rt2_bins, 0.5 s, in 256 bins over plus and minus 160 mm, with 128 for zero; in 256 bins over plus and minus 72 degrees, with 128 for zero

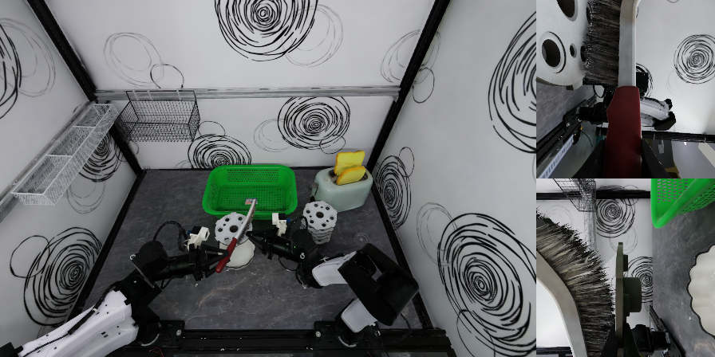R 244 -2 180, 37 93 0, -2 1 -100, 6. L 148 62 227, 22 -97 -4, 6 -3 100, 31. Camera -148 -69 882, 67 1 -74, 0 -100 -1

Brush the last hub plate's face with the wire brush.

0 127 129 128 128 128 128 255 143 174 134 125 127 143 255
